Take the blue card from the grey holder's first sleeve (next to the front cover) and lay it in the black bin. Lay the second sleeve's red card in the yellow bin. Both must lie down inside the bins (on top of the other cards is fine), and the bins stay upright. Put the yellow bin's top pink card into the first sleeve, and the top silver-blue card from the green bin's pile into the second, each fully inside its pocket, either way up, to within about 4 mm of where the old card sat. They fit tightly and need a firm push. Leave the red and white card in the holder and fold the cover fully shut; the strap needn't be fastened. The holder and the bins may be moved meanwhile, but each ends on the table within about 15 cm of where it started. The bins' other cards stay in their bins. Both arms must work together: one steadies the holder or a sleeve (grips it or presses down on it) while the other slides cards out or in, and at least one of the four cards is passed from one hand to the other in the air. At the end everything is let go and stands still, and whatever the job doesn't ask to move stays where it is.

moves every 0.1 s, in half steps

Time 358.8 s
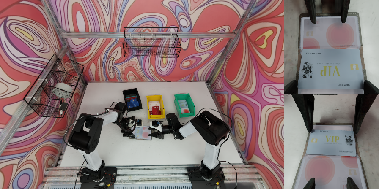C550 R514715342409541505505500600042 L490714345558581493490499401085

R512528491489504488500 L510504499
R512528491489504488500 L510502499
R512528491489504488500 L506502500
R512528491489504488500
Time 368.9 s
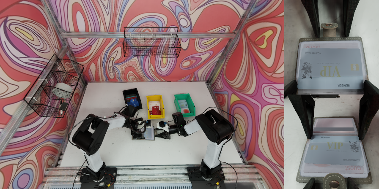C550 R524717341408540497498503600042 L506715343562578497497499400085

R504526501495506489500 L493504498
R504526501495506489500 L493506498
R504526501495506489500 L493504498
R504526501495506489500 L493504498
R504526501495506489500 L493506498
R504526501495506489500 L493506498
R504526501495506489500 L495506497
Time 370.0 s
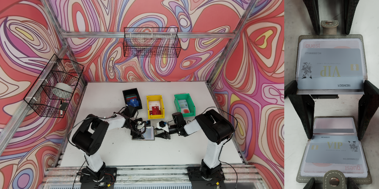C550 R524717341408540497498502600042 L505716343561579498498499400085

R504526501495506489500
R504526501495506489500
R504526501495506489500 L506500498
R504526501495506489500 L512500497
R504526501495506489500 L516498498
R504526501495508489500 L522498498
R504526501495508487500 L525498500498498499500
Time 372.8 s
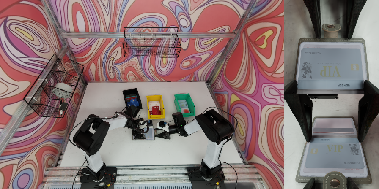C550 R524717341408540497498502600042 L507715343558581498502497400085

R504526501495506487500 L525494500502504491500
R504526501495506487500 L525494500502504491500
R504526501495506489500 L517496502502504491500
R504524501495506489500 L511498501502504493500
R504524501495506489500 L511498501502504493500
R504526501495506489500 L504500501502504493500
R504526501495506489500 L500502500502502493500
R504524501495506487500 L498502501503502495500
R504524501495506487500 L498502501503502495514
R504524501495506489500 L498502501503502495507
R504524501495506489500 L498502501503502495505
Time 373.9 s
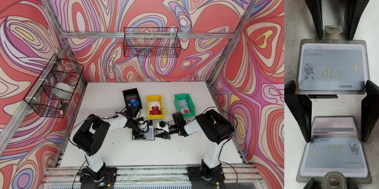C550 R524717341408540497498502600042 L507715343559581499502498400090

R504524501495506489500 L495504495
R504524501495506489500 L497504495
R504524501495506489500 L496504493
R504524501495506489500 L496502493
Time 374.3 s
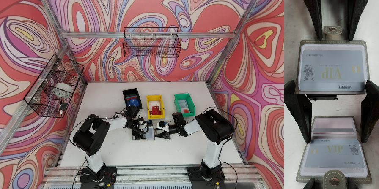C550 R524717341408540497498502600042 L508716343560580500501499400090

R504524501495506489500 L496502493
R504524501495506489500 L492502494
R504524501495506489500 L487502497
R504524501495506489500 L489502497
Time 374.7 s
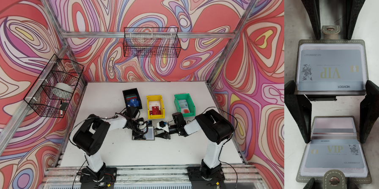C550 R524717341408540497498502600042 L507716343560580499500499400090

R504524501495506489500 L489500497
R504524501495506489500 L493500498
R504524501495506489500 L493500498
R504524501495506489500 L493498498
R504524501495506489500 L493498498
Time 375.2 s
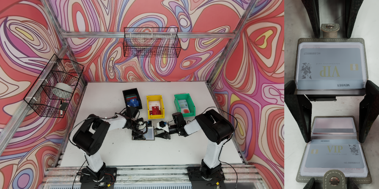C550 R524717341408540497498502600042 L507716342560580499500499400090

R504524501495506489500 L493498498
R504524501495506489500 L496498499
R504524501495506489500
R504524501495506489500
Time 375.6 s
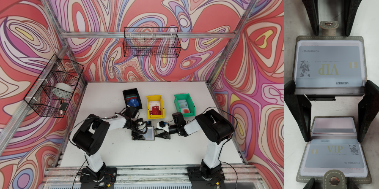C550 R524717341408540497498502600042 L506716342560580498500497400090

R504524501495506489500
R504524501495506489500 L501496502
R504524501495506489500
R504524501495506489500
R504524501495506489500
R504524501495506489500
R504524501495506489500
R504524501495506489500 L501498504
R504524501495506489500 L501496504
R504524501495506489500 L501496504
R504524501495506489500 L501496504
R504524501495506489500 L501496504
R504524501495506489500 L501496504
R504524501495506489500 L501496504
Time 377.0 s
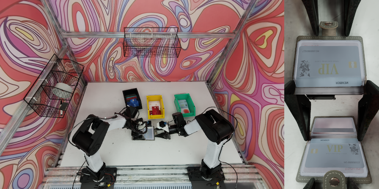C550 R524717341408540497498502600042 L506716342560580498500497400090

R504524501495506489500 L501496504
R504524501495506489500 L501496504
R504524501495506489500 L501498504
R504524501495506489500 L501498504
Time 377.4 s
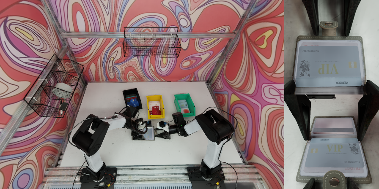C550 R524717341408540497498502600042 L506716342560580498500497400090

R504524501495506489500 L501498504
R504524501495506489500 L501498504
R504524501495506489500 L501498504
R502524501495506489500 L501498504
R504524501495506489500
R504524501495506489500
R504524501495506489500
R504524501495506489500
R504524501495506489500 L501500502
R504524501495506489500 L503502503
R502524501495506489500 L503502503
R504524501495506489500
R504524501495506489500 L502502501500500500495
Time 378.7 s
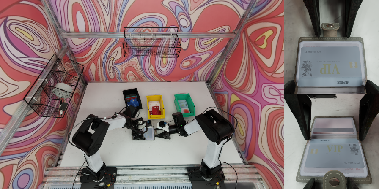C550 R524717341408540497498502600042 L506715342560580498500498400090

R504524501495506489500 L502504501500500500495
R502524501495506489500 L502502501500500500490
R504524501495506489500 L502504499500500500490
R504524501495506489500 L502504499500500500491
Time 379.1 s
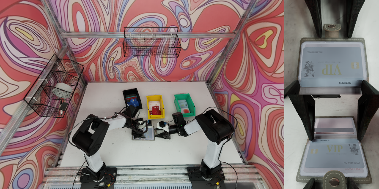C550 R524717341408540497498502600042 L506715343560580499500499400077

R504524501495506489500 L501504496
R504524501495506489500 L500504494
R504524501495506489500 L498504494
R502524501495506489500 L498504494
R502524501495506489500 L498504494
R504524501495506489500 L498504494
R504524501495508489500 L499504496
R504524501495506489500 L499504496
R504524501495506487500 L499504496
R504526501495506487500 L499504496
R504524501495506489500 L499504496
R504524501495506489500 L499504496
R504524501495506489500 L499504496
R504524501495506489500 L499504496
R504524501495506489500 L499504496
R504524501495506489500 L499504496
R502524501495506489500 L499504496
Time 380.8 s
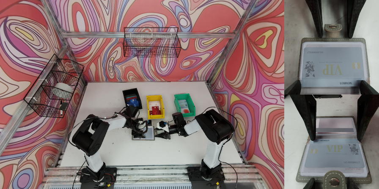C550 R524717341408540497498502600042 L506715343560580500500499400075

R502524501495506489500 L499504496
R504524501495506489500 L499502496
R504524501495506489500
R504524501495506489500
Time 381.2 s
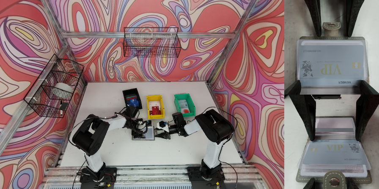C550 R524717341408540497498502600042 L506716343560580499500499400075

R502524501495506489500
R504524501495506489500
R504524501495506489500 L494494500500500485495
R504524501495506489500 L487492499499500471495
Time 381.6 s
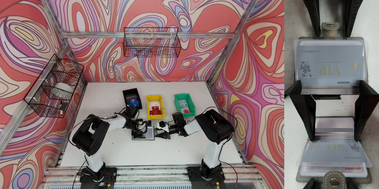C550 R524717341408540497498502600042 L506716342562579498500497400072

R502524501495506489500 L484490500500500459490
R504526501495506487500 L485484506504500453490
R504524501495506487500 L491490506506502461490
R504524501495508487500 L497498505506502469493
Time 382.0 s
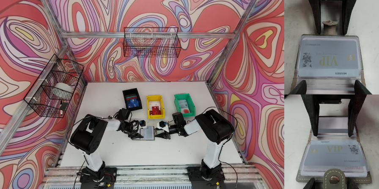C550 R524717341408539497498502600042 L503716342577564499501496400059

R504524501495508487500 L502500506506502482500
R505526503495508487500 L502500506503502489500
R505526503495508487500 L505498505
R505524503495508487500 L512498505
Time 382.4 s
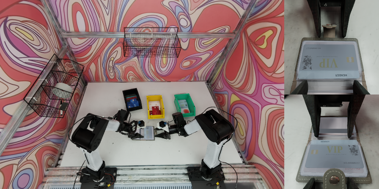C550 R524717341408539497498502600042 L504716342580560498500497400057

R505524503495508487500 L516500504
R505524503495508487500 L518500506
R505524503495508487500 L522500505
R505526503495508487500 L522498507
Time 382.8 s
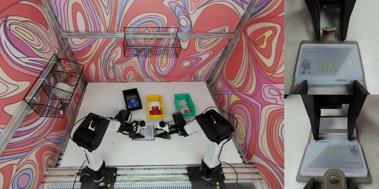C550 R524717341408539497498502600042 L506717342581559498500497400057

R505526503495508487500 L517498508
R505524503495508487500 L511498510
R505524505495508487500 L507498511
R505524505495508487500 L505498511
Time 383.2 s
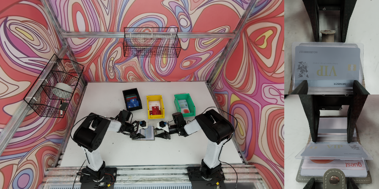C550 R524717341408539497498502600042 L507717341581558497500496400057

R505524503495508487500 L505498511
R505524503495508487500 L505498511
R505524503495508487500 L505498511
R505524503495508487500 L505498511
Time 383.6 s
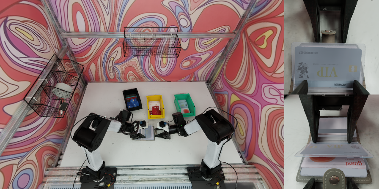C550 R524717341408539497498502600042 L507717342581559498500496400057

R505524503495508487500 L503498510
R505524503495508487500 L503498510
R505526503495508487500 L503498510
R505526503495508487500 L503498510
R505524505495508487500 L500492508
R505524505495508487500 L498484509
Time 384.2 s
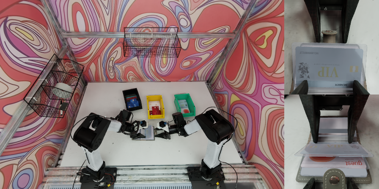C550 R524717341408539497498502600042 L507717342581559499501497400056

R505524503495508487500 L491484506503500497500
R505524503495508487500 L485484504502500491500
R505524503495508487500 L474488496500500485500
R505524503495508487500 L469490494499502482500
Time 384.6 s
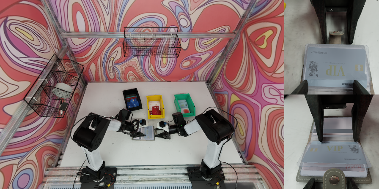C550 R524717341408539497498502600042 L506716345581558502503499400056

R505514503496508486500 L476492486497504482500
R503504503496508485500 L486492479496506486500
R503496503496508485500 L493494475497508488500
R501492504498506486500 L493496475496508491500
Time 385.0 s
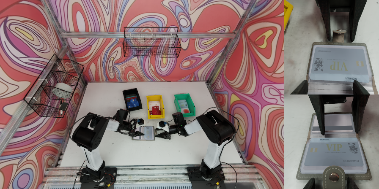C550 R525717341410543499500504600042 L504715346584555503503501400056

R497486505500504485500 L493498475494506491500
R491482506502502485500 L492498477494506493500
R487478507504502484500 L493498481494504493500
R486474508507500486500 L495496489497504497500
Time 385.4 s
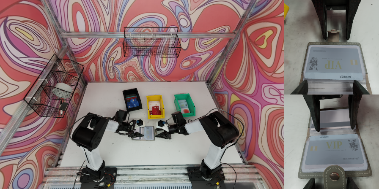C550 R526717341414550499503507600042 L504715344585553500501499400056

R486472508508500490500 L497498490
R486472508509498496500 L498498494
R486472510511498501500
R484472510511496503500
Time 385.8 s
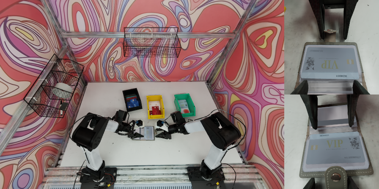C550 R526717341416554499504508600042 L504715342585552499500498400056

R484472510511496503500
R484472510511496503500
R484472510512496505500 L501496504
R485474512512498507500 L501496504
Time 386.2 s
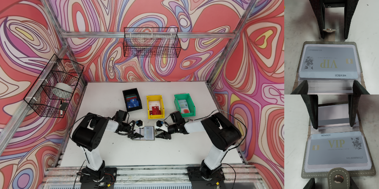C550 R526717340417556498504509600042 L503715342585552498500497400056

R488474516512498507500 L501496504
R488476518511498510500 L501496504
R489478515510498508500 L501498504
R492486510508498506500
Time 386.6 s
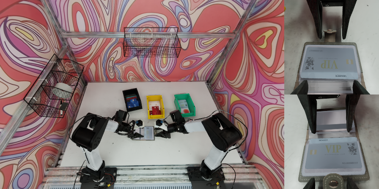C550 R525715341416555500503505600042 L503715342585552498500498400056

R495490503505498505500
R496494501
R498496501
hold
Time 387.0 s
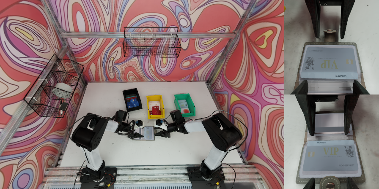C550 R524714342416554501503503600042 L503715342585552498500498400056

R501498496
R501500496
hold
hold
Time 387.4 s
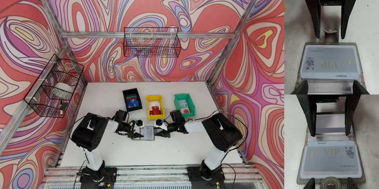C550 R524714342415553500502503600042 L504715342585552499500498400056

hold
hold
R495506497
R489512497
R493524498
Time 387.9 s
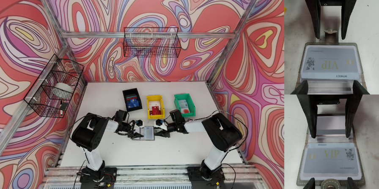C550 R523713342415552501501501600042 L504715342585552499500498400056

R499538496
R505540495495502497500 L498506501
R506536492495502495500 L498510501
R506526492495502495500 L498516501
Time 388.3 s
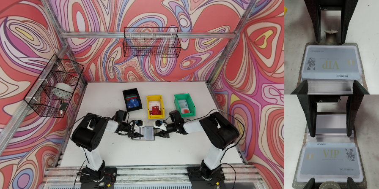C550 R523715343414552501501500600042 L504715343585552499500499400056

R505522495495502497500 L498522499
R506524492493502496500 L497522497
R506524492493502496500 L495520495
R506522490493502496500 L494518493
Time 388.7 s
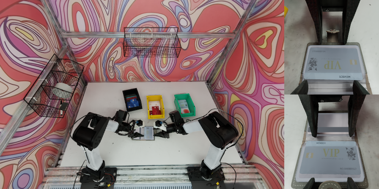C550 R523716342414552501501500600042 L504715343586552500500500400056

R505514495495502497500 L494516493
R503510497 L500516494
R503510497495502497500 L504518493
R503510497495502497500 L511516493
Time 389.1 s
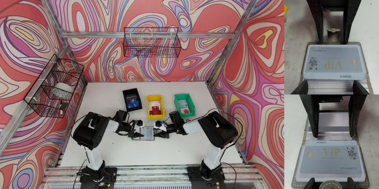C550 R523717342414551501501501600042 L504716344586552500500500400056

R503510497495502495500 L514512492
R505510497497502495500 L516512492
R505510497 L518512491
R505510497 L513512493
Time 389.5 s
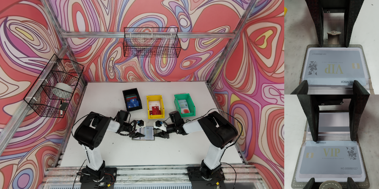C550 R523717342414551501501501600042 L506716344586552500500500400056

R505508497 L507510494
R505508497 L505510495
R505508497 L504510493
R503508497 L504510493
